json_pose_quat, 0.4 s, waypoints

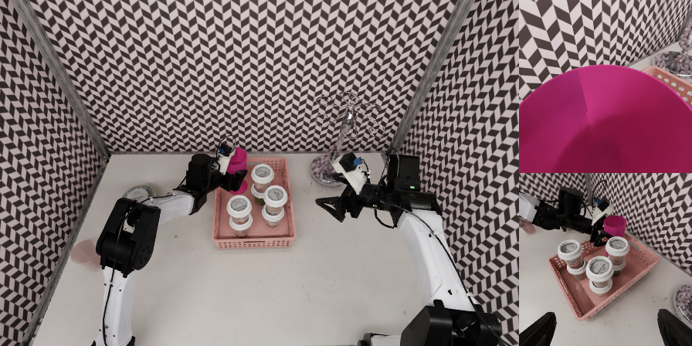R 354 -213 275, 50 75 -43, 83 -56 -1, 94. L 572 44 114, 76 -56 -33, -59 -81 0, 77. Camera -104 -26 884, 64 -1 -76, -1 -100 1
{"right": {"position": [0.354, -0.213, 0.275], "rotation": [0.251, -0.749, -0.394, -0.469], "gripper": 0.094}, "left": {"position": [0.572, 0.044, 0.114], "rotation": [0.182, 0.775, -0.253, 0.550], "gripper": 0.077}}

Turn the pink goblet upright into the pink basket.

{"right": {"rotation": [0.252, -0.749, -0.394, -0.469]}, "left": {"gripper": 0.093}}
